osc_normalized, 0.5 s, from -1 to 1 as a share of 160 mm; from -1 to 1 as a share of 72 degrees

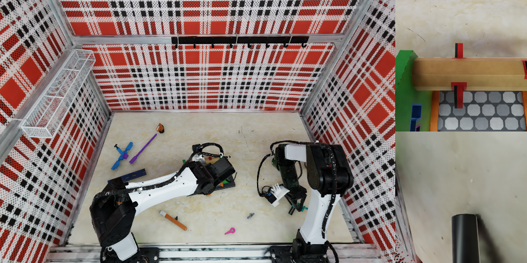R 179 -347 28, -65 -28 -71, 71 11 -69, 30. L 280 58 151, 67 13 -73, 20 -98 2, 20. Camera -121 64 886, 64 -1 -77, -1 -100 0

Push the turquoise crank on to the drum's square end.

[0.001, 0.001, 0.000, 0.000, 0.000, 0.000, 0.33, 0.000, 0.000, 0.000, 0.000, 0.000, 0.000, 0.54]
